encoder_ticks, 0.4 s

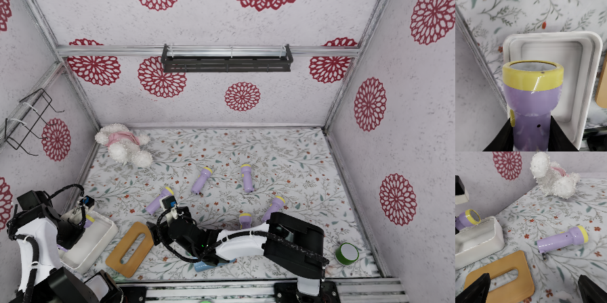R joints 72 105 55 27 23 26, 213 157 132, 63 69 -35, 65 -72 -25, 90. L joints 40 62 46 -57 3 67, 174 440 110, 26 15 -95, -44 -86 -26, 36. Camera -139 -42 887, 64 -2 -77, -3 -100 1
2872,3247,2677,2359,2312,2340,90,2505,2759,2573,1403,2080,2812,36

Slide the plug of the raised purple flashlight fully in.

2871,3247,2677,2356,2313,2342,90,2497,2855,2468,1602,2074,2804,18
